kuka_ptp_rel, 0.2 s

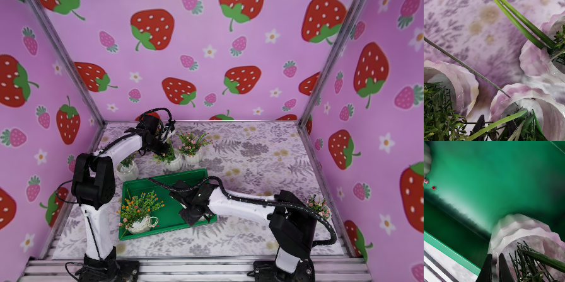R joints 62 98 69 -43 4 14, 184 22 87, 20 24 -95, 74 -67 -1, 8. L joints -13 121 96 -38 10 20, 491 161 83, 39 -27 -88, -58 -82 -1, 25. Camera -122 -57 887, 64 0 -77, 0 -100 0

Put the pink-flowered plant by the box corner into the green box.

R: PTP_REL {A1 0.02, A2 0.00, A3 -0.07, A4 0.40, A5 -0.05, A6 0.09}
R: GRIP(0.0)
L: GRIP(25.8)
